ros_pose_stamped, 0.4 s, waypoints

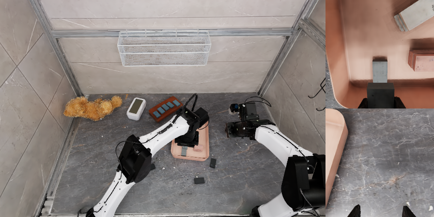R 396 -277 113, 53 6 -85, 11 -99 -1, 44. L 335 -51 88, 14 -2 -99, -15 -99 0, 24. Camera -122 55 885, 65 0 -76, -1 -100 -1
right_pose: {position: {x: 0.3963, y: -0.2766, z: 0.1128}, orientation: {x: -0.960, y: -0.050, z: -0.275, w: 0.018}}
right_gripper: {position: 0.0435}
left_pose: {position: {x: 0.3352, y: -0.0511, z: 0.0876}, orientation: {x: 0.995, y: -0.073, z: 0.072, w: 0.006}}
left_gripper: {position: 0.0236}

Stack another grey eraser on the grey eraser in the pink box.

right_pose: {position: {x: 0.3415, y: -0.3211, z: 0.1016}, orientation: {x: -0.975, y: 0.001, z: -0.224, w: 0.003}}
right_gripper: {position: 0.0444}
left_pose: {position: {x: 0.3341, y: -0.0516, z: 0.0605}, orientation: {x: 0.995, y: -0.075, z: 0.069, w: 0.000}}
left_gripper: {position: 0.0099}
